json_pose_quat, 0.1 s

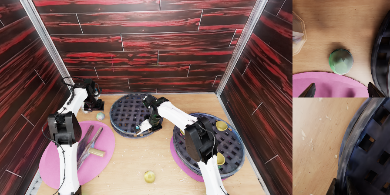R 365 -19 75, 1 24 -97, 86 50 13, 16. L 507 329 90, 21 0 -98, 1 -100 0, 76. Camera -75 -27 796, 70 3 -71, 2 -100 -3
{"right": {"position": [0.365, -0.019, 0.075], "rotation": [0.057, -0.489, -0.864, -0.109], "gripper": 0.016}, "left": {"position": [0.507, 0.329, 0.090], "rotation": [0.001, -0.994, -0.002, -0.105], "gripper": 0.076}}

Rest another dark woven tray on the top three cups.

{"right": {"position": [0.366, -0.019, 0.072], "rotation": [0.057, -0.488, -0.864, -0.110], "gripper": 0.000}, "left": {"rotation": [0.001, -0.994, -0.002, -0.106]}}
